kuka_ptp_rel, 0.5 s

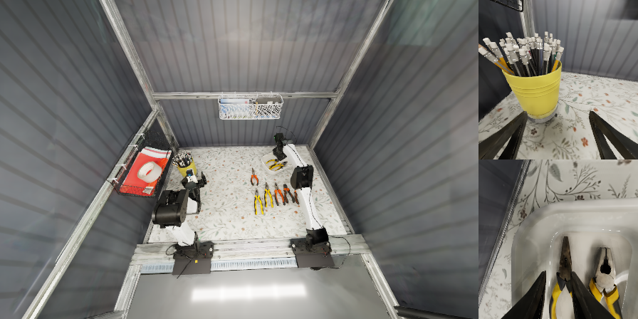R joints 7 158 155 -65 13 68, 600 -262 43, 37 -17 -91, -84 -47 -25, 32. L joints 1 99 19 70 -11 -3, 401 344 117, 96 21 -16, 22 -97 4, 89. Camera -119 76 884, 64 -2 -77, -4 -100 0

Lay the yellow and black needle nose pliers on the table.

R: PTP_REL {A1 -0.03, A2 -1.01, A3 -3.13, A4 2.43, A5 0.27, A6 -0.36}
R: GRIP(33.5)
